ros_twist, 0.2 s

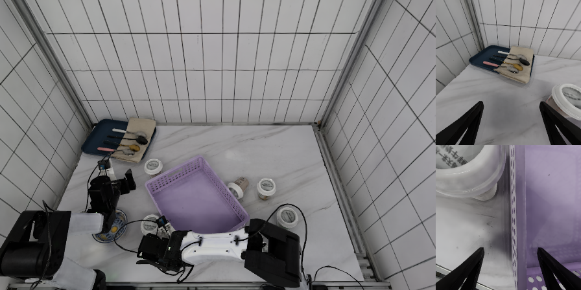R 141 71 39, 39 12 -91, 52 -85 11, 85. L 397 325 95, 92 17 -35, 19 -98 3, 92. Camera -116 -62 889, 64 0 -77, 0 -100 0

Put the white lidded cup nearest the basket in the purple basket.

right_twist: {linear: {x: 0.003, y: -0.011, z: 0.125}, angular: {x: -0.04, y: 0.02, z: 0.00}}
right_gripper: {position: 0.092}
left_twist: {linear: {x: 0.000, y: 0.000, z: 0.000}, angular: {x: 0.00, y: 0.00, z: 0.00}}
left_gripper: {position: 0.092}
